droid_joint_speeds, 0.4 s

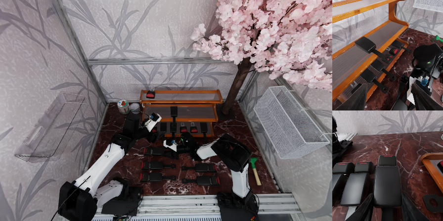R joints 45 117 47 41 -42 -19, 236 97 56, -3 93 -36, 100 2 -3, 46. L joints -18 61 46 -17 29 16, 290 121 237, 55 -69 -47, -78 -63 1, 70. Camera -125 51 905, 63 5 -77, 6 -100 -1

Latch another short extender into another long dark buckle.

[0.02, 0.22, -0.05, 0.20, -0.08, -0.04, 1.00, -0.12, 0.35, 0.71, -0.29, -1.10, -0.51, 0.24]
